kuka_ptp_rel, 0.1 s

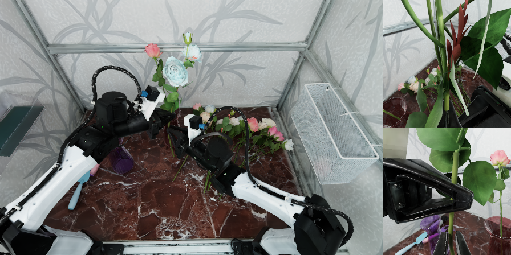R joints 44 77 50 36 -5 13, 311 13 348, 65 75 14, 76 -61 -22, 12. L joints -31 81 86 -20 28 5, 328 8 398, 47 -85 -24, -87 -49 4, 1. Camera -114 -51 882, 63 -1 -78, -2 -100 0

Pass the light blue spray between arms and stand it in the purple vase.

R: PTP_REL {A1 -0.17, A2 -0.01, A3 0.24, A4 -0.21, A5 -0.18, A6 0.03}
R: GRIP(35.7)
L: PTP_REL {A1 -0.07, A2 -0.08, A3 -0.11, A4 0.14, A5 -0.15, A6 -0.04}
L: GRIP(0.0)
